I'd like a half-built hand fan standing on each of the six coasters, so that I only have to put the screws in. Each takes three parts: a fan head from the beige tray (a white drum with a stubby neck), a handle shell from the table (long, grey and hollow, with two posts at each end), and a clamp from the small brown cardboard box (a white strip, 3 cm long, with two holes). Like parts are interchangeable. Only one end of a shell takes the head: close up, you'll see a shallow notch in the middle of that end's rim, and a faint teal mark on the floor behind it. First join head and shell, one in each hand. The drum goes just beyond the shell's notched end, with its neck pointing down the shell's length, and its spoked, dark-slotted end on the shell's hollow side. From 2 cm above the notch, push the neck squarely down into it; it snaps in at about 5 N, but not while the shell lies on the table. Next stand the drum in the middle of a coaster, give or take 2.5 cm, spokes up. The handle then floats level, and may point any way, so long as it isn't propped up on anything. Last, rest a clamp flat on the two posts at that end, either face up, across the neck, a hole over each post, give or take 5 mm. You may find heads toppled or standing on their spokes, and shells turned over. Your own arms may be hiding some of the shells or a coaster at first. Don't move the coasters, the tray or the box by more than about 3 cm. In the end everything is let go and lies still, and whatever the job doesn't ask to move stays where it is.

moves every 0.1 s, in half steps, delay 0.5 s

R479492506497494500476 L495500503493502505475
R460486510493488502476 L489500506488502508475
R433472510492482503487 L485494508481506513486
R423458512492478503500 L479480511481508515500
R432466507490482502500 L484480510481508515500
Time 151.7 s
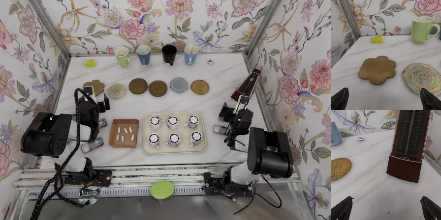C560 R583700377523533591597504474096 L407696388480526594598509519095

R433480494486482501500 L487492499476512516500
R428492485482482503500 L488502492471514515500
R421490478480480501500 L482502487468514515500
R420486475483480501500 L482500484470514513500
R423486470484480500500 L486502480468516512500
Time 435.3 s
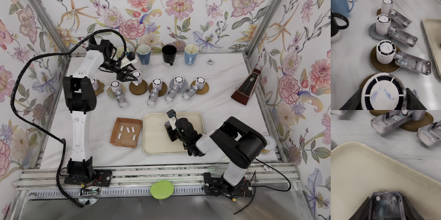C560 R501717360455554571583497556043 L460692416580560502510490401053

R504430471511514475490 L525436463527490478490
R505442470512514474490 L520442465524492481490
R512434474521522470490 L523430459528492477490
R520428477528528468490 L525424453534490474490
R523442486524524476490 L522436463527494478490
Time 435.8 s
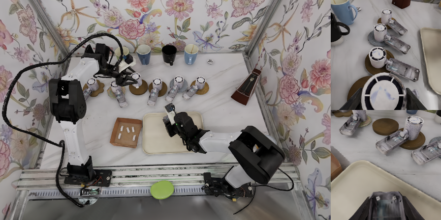C560 R498702360455552573583495555043 L461685407582555513519495402053

R525436490525526477490 L525426463530494475490
R531434495528532474490 L523420464532494472490
R525440498523528480490 L518438465525496477490
R515440498524528479490 L522424460528498474490
R523448501524532473490 L523412462532498470490
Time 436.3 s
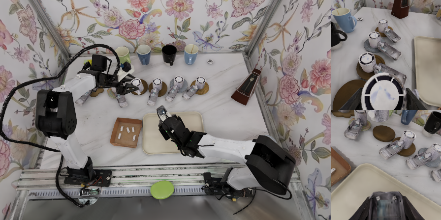C560 R495691353467550580583476550043 L463682394586547522526498404053

R519450503528536466490 L525412442530498465490
R511448499530534463490 L527402436533500462490
R513448501533534462490 L530400439534504461490
R513444498534534464490 L529402437534506461490
R515450498531528471490 L532412440536510462490
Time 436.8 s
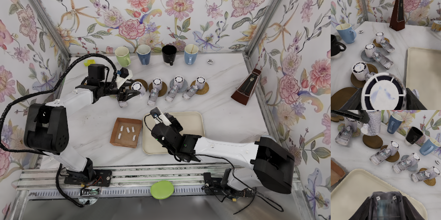C560 R495682351483542589584459535043 L466676385589534529530501405053

R515456498527522478490 L534420440536512465490
R523468499518516486490 L540428445536512468490
R518476500512512492490 L542436452536512471490
R516480500510508495490 L536444465532508475490
R511484499507506498490 L531456480526502480490
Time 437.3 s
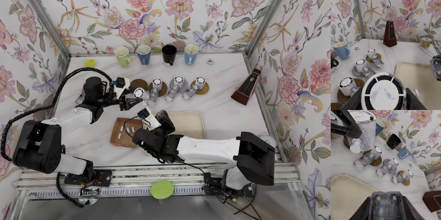C560 R492674351505528596577437514043 L471669371595515529529503404053

R510488501505504497490 L525460487519496485490
R508488499504504498490 L522466493516492488490
R508490499 L518472497512490489490
R506492500 L513476503512488489490
R503492500 L510476504511488491490
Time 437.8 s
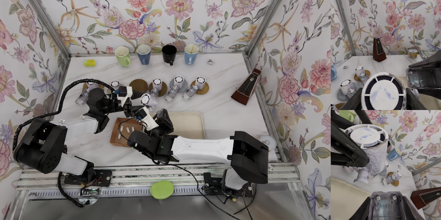C560 R493671351512519597573432505043 L480663360598498518518510402053

R500494500 L510478506511488491490
R500494500 L512480505509488492490
L512480505509490492490
L506482505511490494490
L503482505511490494490
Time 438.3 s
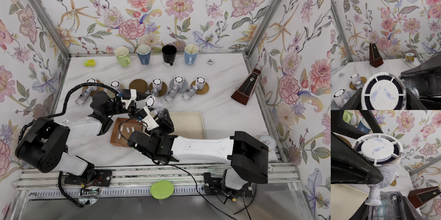C560 R495670351514517597571430502043 L485661357599495515516513402053

L500482506510492495490
L500482506510492495490
L500482506510492495490
L500480506511492494490
L499482504510494495490
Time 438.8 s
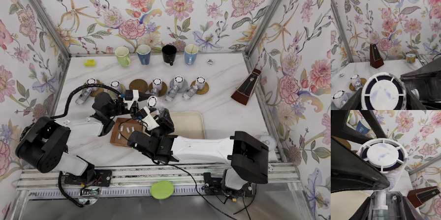C560 R495670351515517597571430502043 L487661356598494517517513402053

L497482503510494495490
L497486503507496495490
L497488500505498497490
L498492499
L498496499
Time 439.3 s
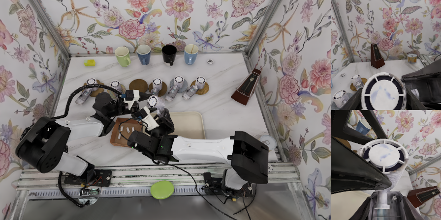C560 R495670351515517597571430502043 L487661357598494518519514403053

hold
hold
hold
hold
hold
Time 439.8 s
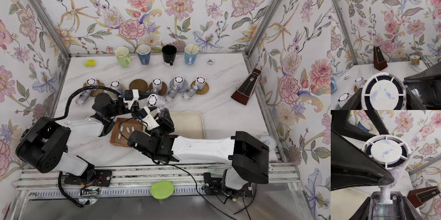C560 R495669351515517597572431501043 L487659357598491520521517404053

hold
L495498496501498498490
L490496496503496497490
L491496498
L494496500
L497496503
L499498504
L499500504
L499500504
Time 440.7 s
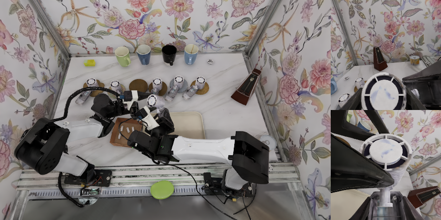C560 R495669351514517597572431501043 L486659356598491520521518404053

hold
hold
hold
hold
hold
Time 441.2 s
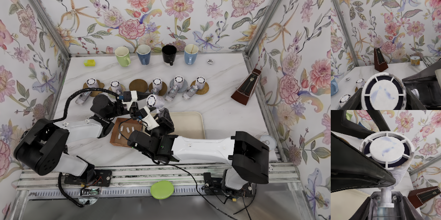C560 R495669351514517597572431502043 L486658356597490520522519404053

L499502502
L497500503500498500490
L502504504
L505508507
L509512508
L513518509
L515520510
L515518508
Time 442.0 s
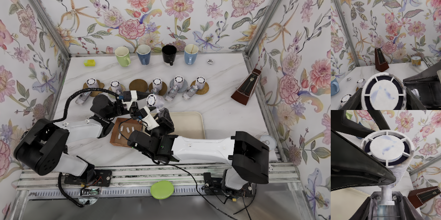C560 R495669351514517597572431502043 L486658357597489521523519404053

R496492499503500503490 L513524509496498502490
R490484496505500507490 L514532512493498505490
R483464493510498516490 L512558513484496512490
R474446490514498526490 L511584515474496520490
R465424485518498537490 L508610515466492526490
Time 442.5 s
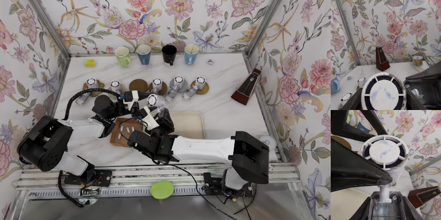C560 R495669351514517597572431502043 L487660358597490522524518405053

R459406480522498548490 L507640517458490535490
R458402479522498548490 L507648517457490537490
R459398480522498548490 L502648515457490537490
R459398480522498548490 L502648515457490537490
R459398480522498548490 L502648515457490537490
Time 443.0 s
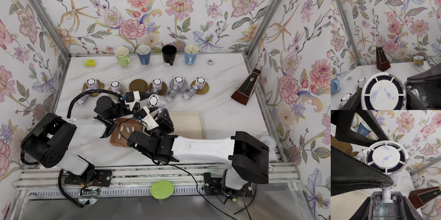C560 R494669350513518598573432502043 L488661358597489523525518405053

R461398481522498548490 L504648517456490538490
R461398481522498548490 L504648517456490538490
R461398481522498548490 L504648517456490538490
R461398481522498548490 L504648517456490538490
R461398481522498548490 L504648517456490538490
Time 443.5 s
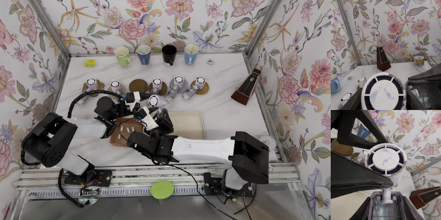C560 R493669350513517598574432502042 L488661358596488524526518405053

R461398481522498548490 L504648517456490538490
R461398481522498548490 L504648517456490538490
R461398481522498548490 L504648517456490538490
R461398481522498548490 L504648517456490538490
R461398481522498548490 L504648517456490538490
R461398481522498548490 L504648517456490538490
R500500500500500500490 L500500500500500500490
hold
L502506501
R497496497 L502508501
R497496497502500501522 L502508501
R497496497502500501522 L502508501
R498496499502500501520 L502508501
L502508501
R502496504 L502506501
R503498503 L502506501
R503498503 L502504501
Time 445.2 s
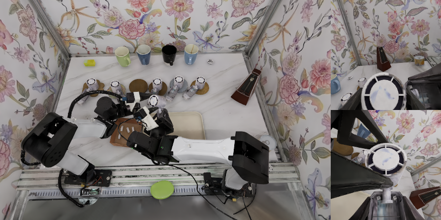C560 R493669350513517598574432503053 L488661358596488524526518405053

hold
R502498501
R501498498
R500500494 L501512523499498507490
R500502494498500499500 L502522547495494514490
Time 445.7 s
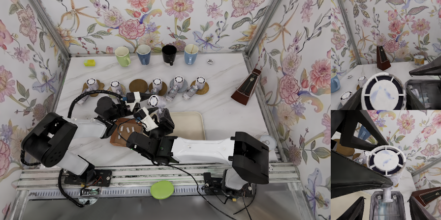C560 R493669349512517598574433503063 L488662358596489524526517405053

R501504490 L499532571491492522490
R501508487 L496534584490492523490
R499510486 L491538583489492525490
R499512483497500495500 L488548577485496526490
R500512482497502495500 L482550572482498530490
R499514480497502492500 L478548574482498530490
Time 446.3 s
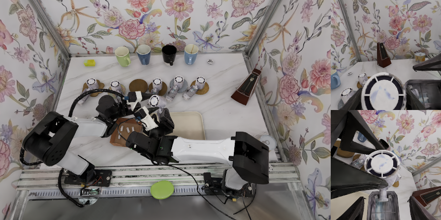C560 R492668349512517598576435502063 L488665362596494526527517405053

R502522483496502489500 L481540552485500524490
R504526480498502485500 L478540550483504522490
R506524476499502486500 L472544550479506524490
R502518470499502486500 L466542563476506524490
R503516476499502486500 L470532546481506518490
